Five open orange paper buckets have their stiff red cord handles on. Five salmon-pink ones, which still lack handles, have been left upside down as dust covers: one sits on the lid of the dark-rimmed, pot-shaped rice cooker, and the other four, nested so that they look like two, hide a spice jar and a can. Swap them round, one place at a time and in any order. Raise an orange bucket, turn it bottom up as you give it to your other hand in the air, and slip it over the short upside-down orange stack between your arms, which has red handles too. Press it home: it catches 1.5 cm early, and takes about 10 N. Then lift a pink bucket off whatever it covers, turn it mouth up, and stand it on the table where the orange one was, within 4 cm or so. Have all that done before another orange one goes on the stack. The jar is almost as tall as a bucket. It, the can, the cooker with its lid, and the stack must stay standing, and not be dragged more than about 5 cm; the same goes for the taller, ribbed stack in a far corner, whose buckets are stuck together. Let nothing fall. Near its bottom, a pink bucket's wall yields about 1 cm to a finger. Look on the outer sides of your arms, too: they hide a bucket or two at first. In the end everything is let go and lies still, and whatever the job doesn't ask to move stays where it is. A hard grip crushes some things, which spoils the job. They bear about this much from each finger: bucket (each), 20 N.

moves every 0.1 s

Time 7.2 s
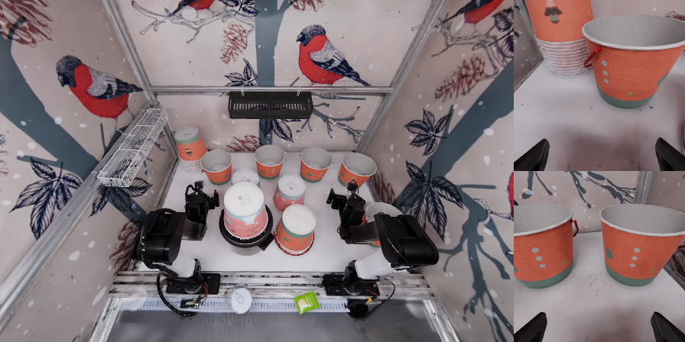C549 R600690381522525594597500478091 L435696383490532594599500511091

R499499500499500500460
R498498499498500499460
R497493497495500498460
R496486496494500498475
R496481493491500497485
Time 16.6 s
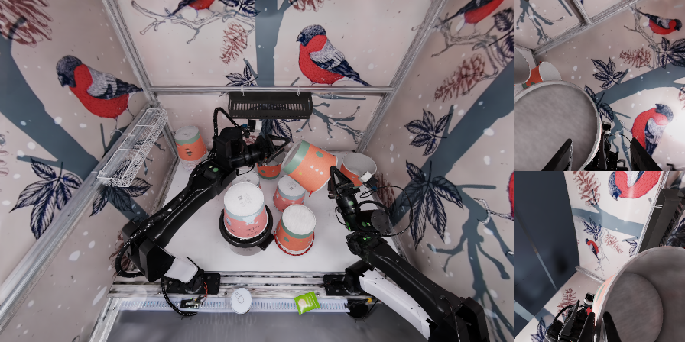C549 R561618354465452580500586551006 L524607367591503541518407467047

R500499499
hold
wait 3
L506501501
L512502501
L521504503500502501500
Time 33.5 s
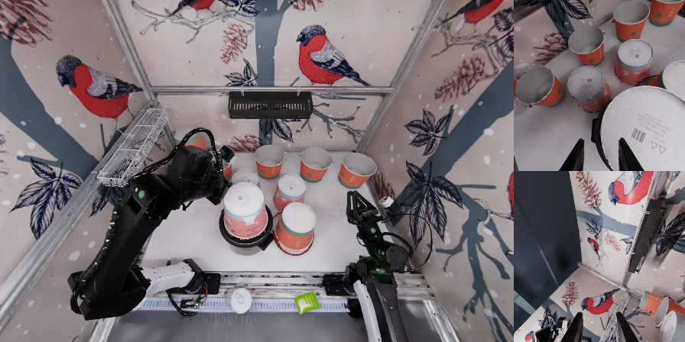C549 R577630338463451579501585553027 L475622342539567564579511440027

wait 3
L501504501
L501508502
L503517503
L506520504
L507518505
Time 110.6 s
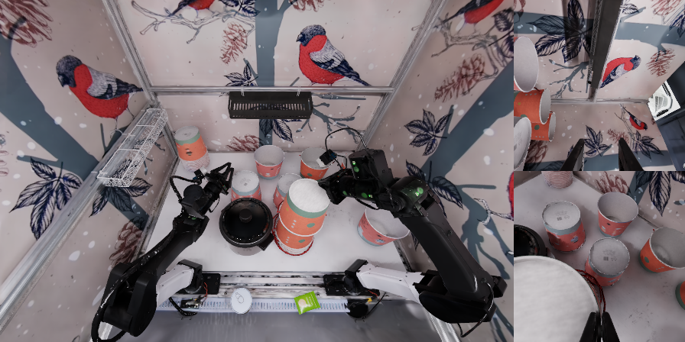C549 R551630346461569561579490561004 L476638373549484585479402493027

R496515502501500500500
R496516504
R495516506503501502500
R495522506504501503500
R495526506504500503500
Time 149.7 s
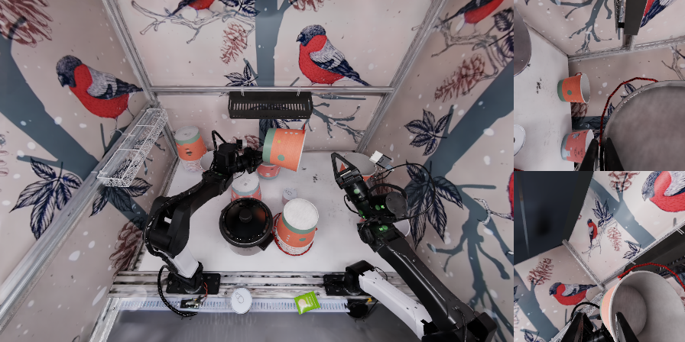C549 R559602351451457576542565564027 L511642393585510551516402492005

R517508476490496496500 L505486484514508524500
R508510485489495496500 L508483475517509528500
R499517497489495497500 L511479466520511531500
R496517502490496498500 L512478462522511533500
R496513503493497499500 L510481461522511535500
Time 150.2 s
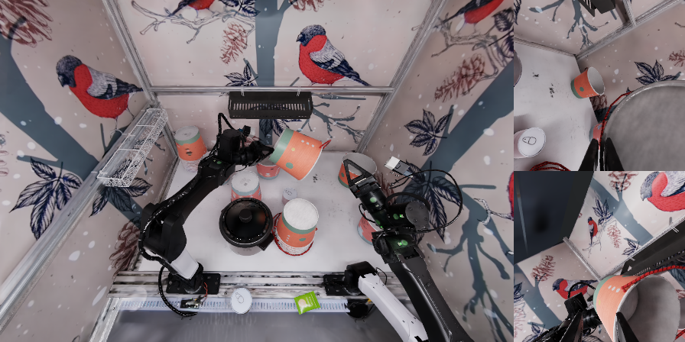C549 R564602345449462577542567561027 L516631386586524546542416465005

R498510502495498499500 L508487462522510536500
R499507502496498499500 L506492460522511537500
R499506501497498499500 L505494459522511538500
R499505501 L505498458522512539500
R499503500 L506501459522512539500
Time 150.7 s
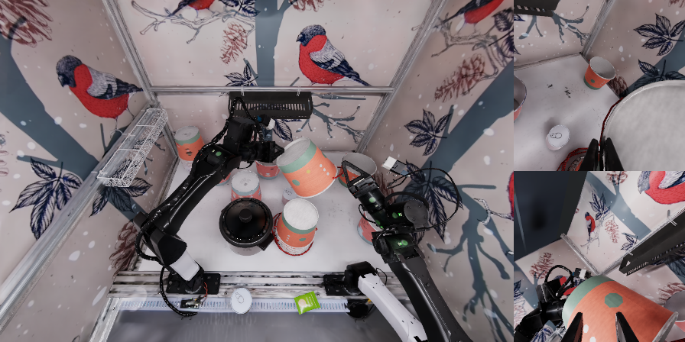C549 R563603345447465577542568560027 L522617371581539544559453434005

L511515461521513540500
L515527463520512542500
L517537465518512541500
L517538468518511538500
L509533478514507531500
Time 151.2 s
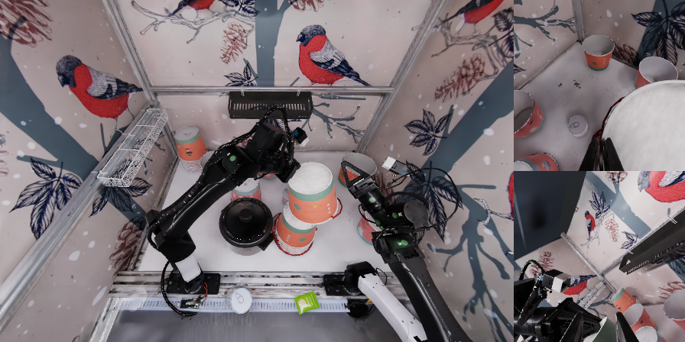C549 R563604345446465577541569560027 L533619354570557543553497415005

L503527488511504524500
L496518497507501516500
L493513501504500511500
L493509502502500508500
L495508502500500506500
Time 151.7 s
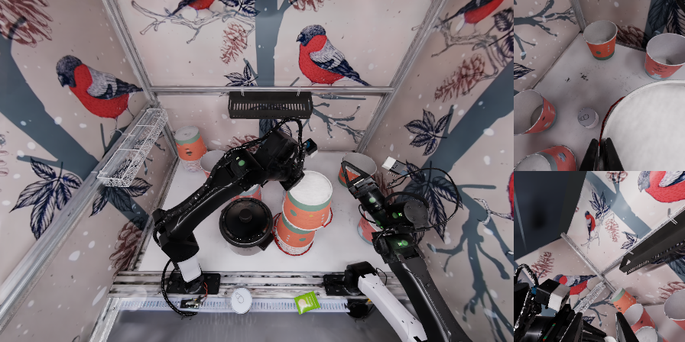C549 R563604345446465577541569560027 L534623352564562546551512415005

L496508501500500505500
L497510500499500505500
L498510500499500504500
L498508500499500503500
L499505500
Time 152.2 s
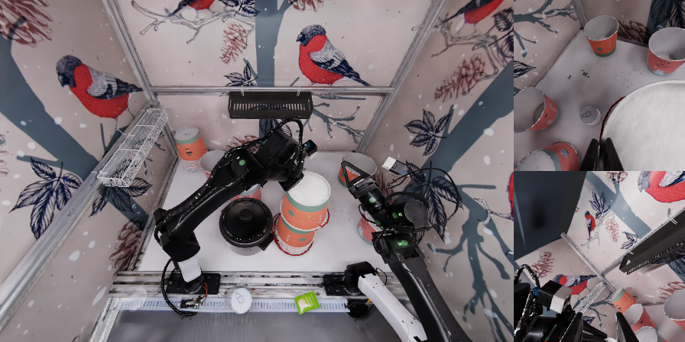C549 R563604345446465577541569560027 L533624352561564546550514415005

L500504500
L500503500
L501503500
L500503500
hold
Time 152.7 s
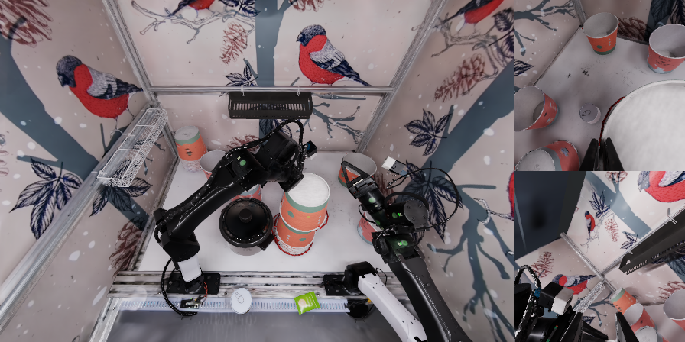C549 R563604345446465577541569560027 L533625352561565546550514414005

hold
L501497500
L501497500
L501497500
L500497500
L502503501500500500500
L503510501499500502500
L504517501
L504521501499500503500
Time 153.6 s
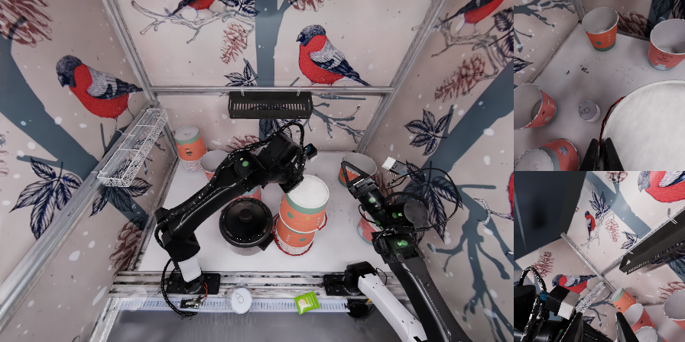C549 R563604345446465577541569560027 L533629352559568545550514414005

L503523501
L502516500
L502517499502500497500
L501516498503500495500
L501517498504501494500
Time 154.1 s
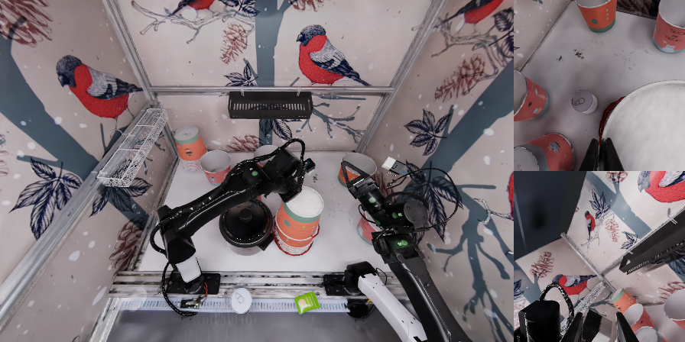C549 R563604345446465577541569560027 L533645352554573542549514414005

L503519499504501493500
L504519500504500493500
L505519500504500494500
L505511500504500494500
L504503500504500494500
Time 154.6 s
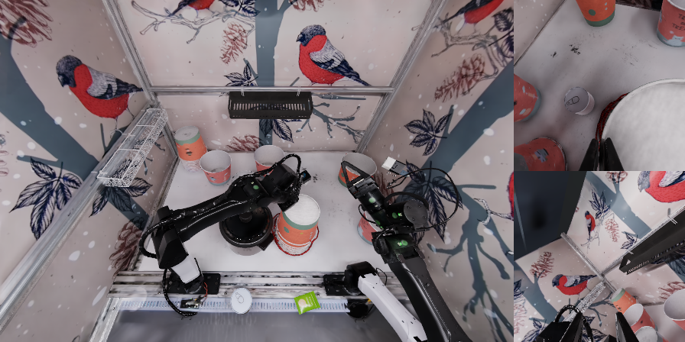C549 R563604345446465577541569560027 L534657353556570544549514414005

L502499499502500495523
L501499499501500497523
L500499497500500498514
L498501496
L498501496
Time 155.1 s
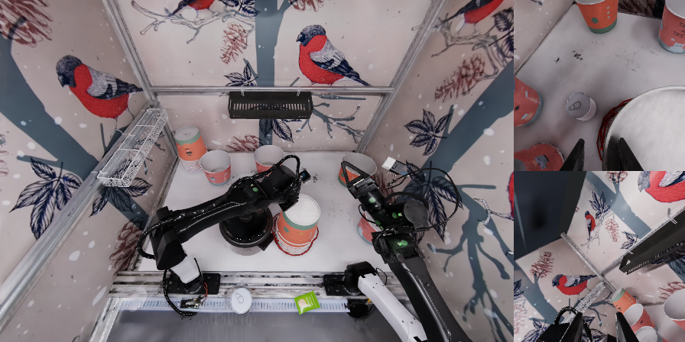C549 R563604345446465577541569560027 L535657354558567546550515415027

L497501495
L497506496
L498510496
L499517497
L499524497
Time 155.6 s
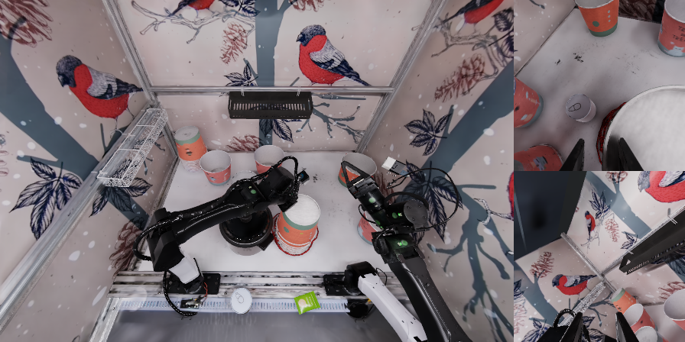C549 R563604345446465577541569560027 L534657353560564547551515415027

L499529497498501503500
L499533497497501505500
L499531497496501506500
L498527496496501507500
L497526496495501507500
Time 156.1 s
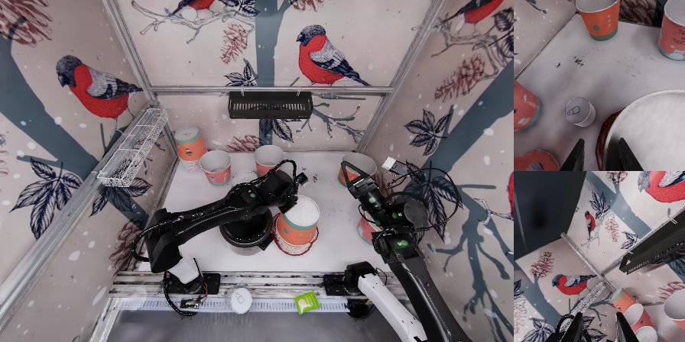C549 R563604345446465577541569560027 L535659354562561549551515416027

L497526495495501507500
L497526496495501507500
L496526495495501508500
L496525495495501508500
L496523496495501507500
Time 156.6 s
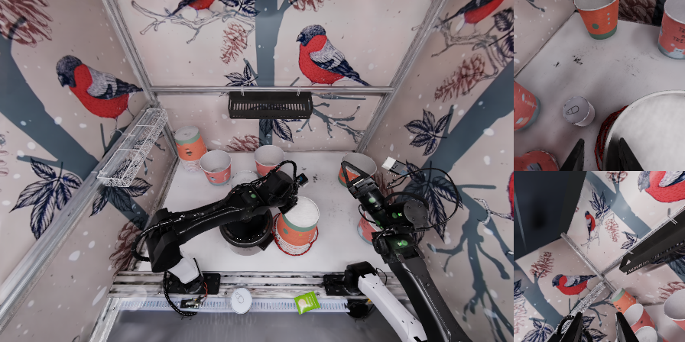C549 R563604345446465577541569560027 L535660354562562548551515415027

L496521496496501507500
L496518496496500506500
L496518497496500506500
L496518497496500506500
L496509496496500506500
L496500496496500506500
L496483496496500506500
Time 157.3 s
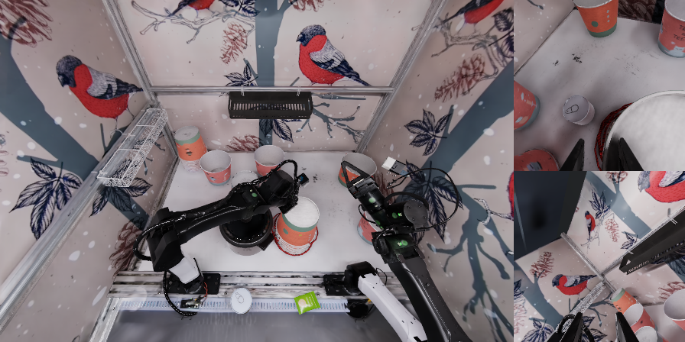C549 R563604345446465577541569560027 L535660354560564547551514415027

L495467496497500504500
L495460496
L497453498
L502454501504500494500
L505457504506500491500
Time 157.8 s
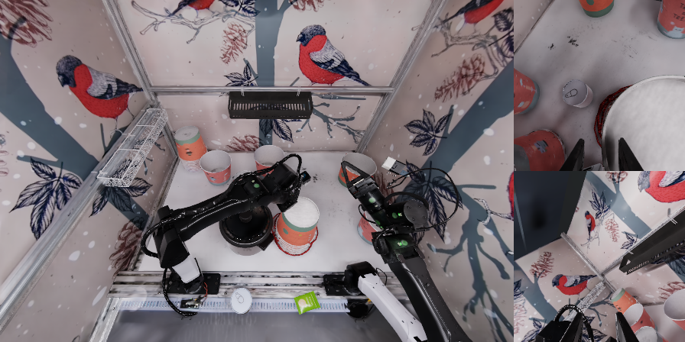C549 R563604345446465577541569560027 L532658351552575541549514414027

L507462505507500490500
L509463506507500489500
L510461507508500488500
L511460508508500488500
L510462507508500488500
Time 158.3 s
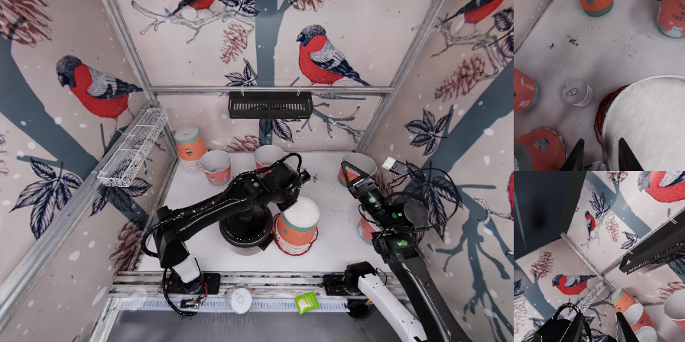C549 R563604345446465577541569560027 L532656351553574542549514414027

L509468506507500490500
L505478504505500493500
L502484502504500495500
L500488501503500497500
L499493500
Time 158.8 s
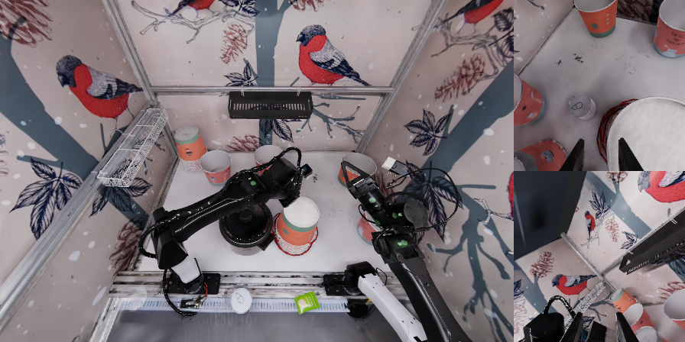C549 R563604345446465577541569560027 L534649352558567545550514415027

hold
L499502500
L499503500
L500503500
L500503500
L500503500
L500503500
L500503500
L500503500
L500503500
L493504504499498501500
L486506509499496501500
L467512521498490501500
L449517532498485501500
L434520542498481500500
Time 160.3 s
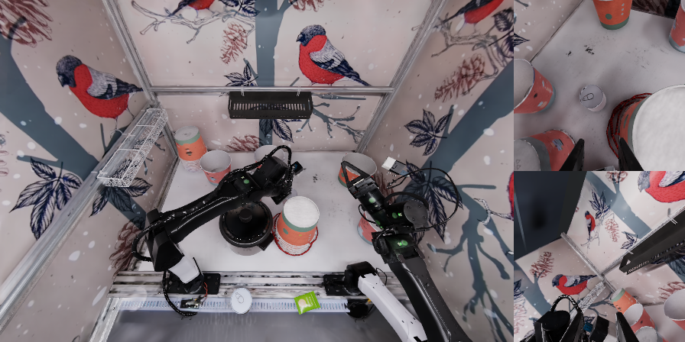C549 R563604345446465577541569560027 L524652359552569550558514419027

L430518545499479498500
L429519544500478497500
L430519543501478497500
L431520542501479496500
L431519542502479496500
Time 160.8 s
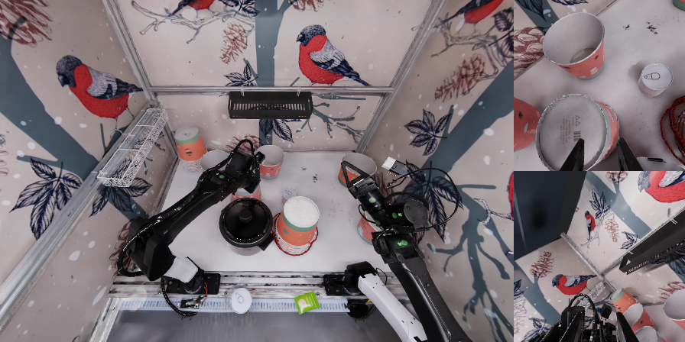C549 R563604345446465577541569560027 L493661377534569563580514442027

L434518539502480496500
L438517535503482496500
L455511526503487496500
L469509518503491497500
L487505510502496497500
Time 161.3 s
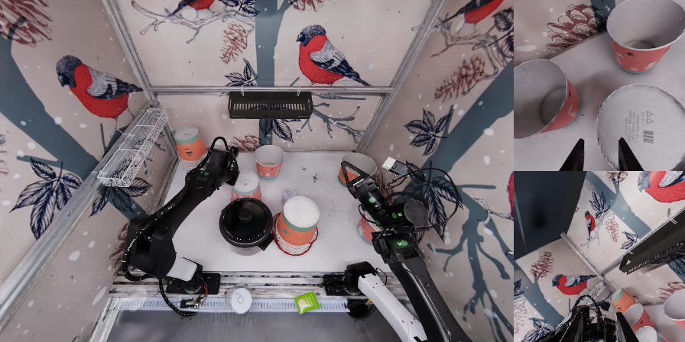C549 R563604345446465577541569560027 L471665389521567572591513462027

L495506505
L498507502
L497508501
L497509501
L497510500
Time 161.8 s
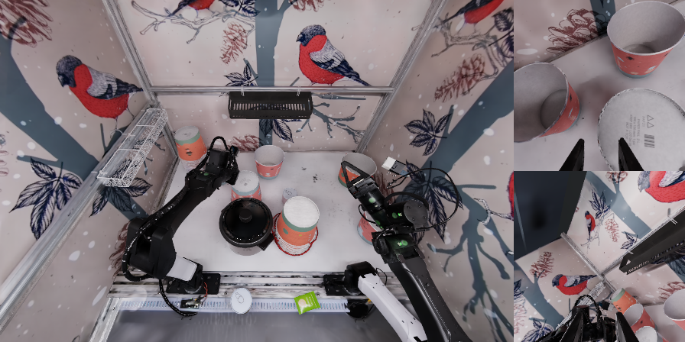C549 R563604345446465577541569560027 L471665390522566572592512462027

L497509500
L499506500
L500503501
hold
hold
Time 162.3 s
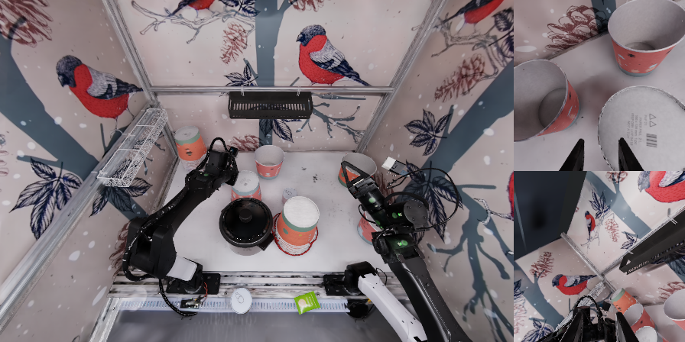C549 R563604345446465577541569560027 L471666390522566572592511462027

hold
hold
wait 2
L500507502
L501514504
L501523508
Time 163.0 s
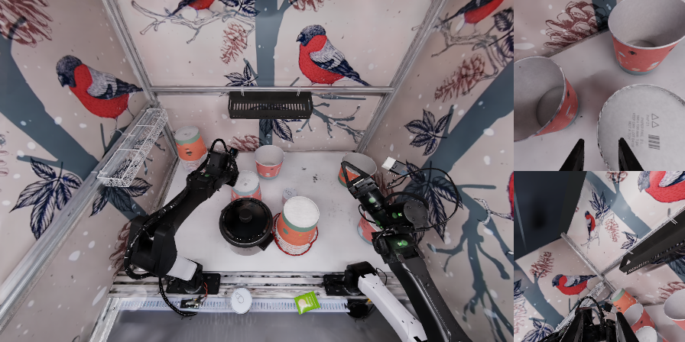C549 R563604345446465577541569560027 L471670390521567571592511462027

L502527510
L502523511
L503517511503501500500
L504510512504501499500
L504507511504501499500
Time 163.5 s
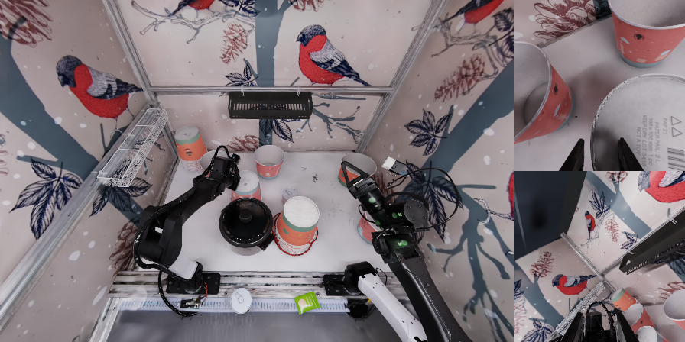C549 R563604345446465577541569560027 L472680393521568571592511462027

L503503508503501500500
L502503503
L500504500
L500504499
L500504499
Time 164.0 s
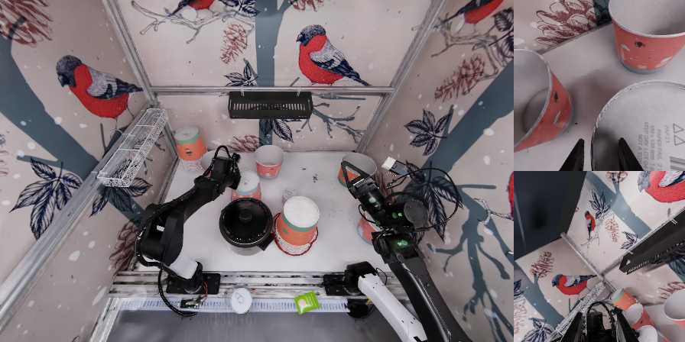C549 R563604345446465577541569560027 L472680395522566572592511462027

L500504499
L500504499
L500504499
L500504499
L500503498
L500504498
L500503498
L499503498
L500502498
L499500498
